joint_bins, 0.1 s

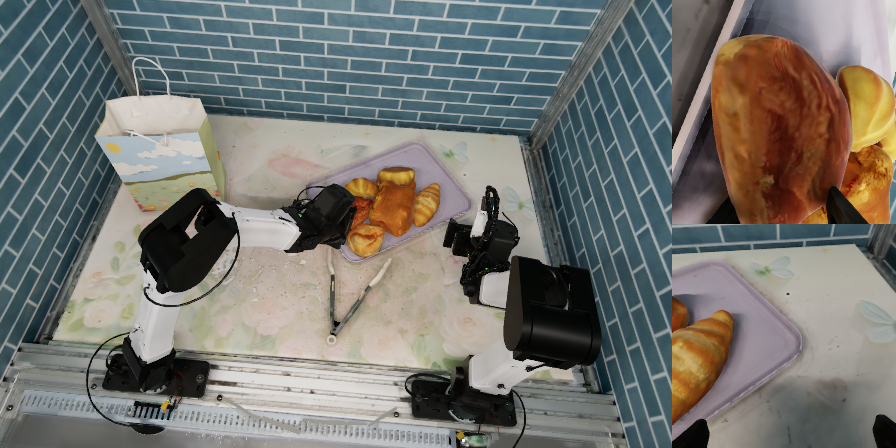R joints -7 91 22 43 -3 -1, 383 -344 72, 89 -6 -45, -7 -100 1, 93. L joints -45 120 71 5 -11 -108, 392 -51 42, 63 -36 -69, 65 -24 72, 49. Camera -154 -47 884, 53 2 -85, 8 -100 2

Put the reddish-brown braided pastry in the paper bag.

128 128 128 128 128 128 255 128 127 129 127 127 128 111
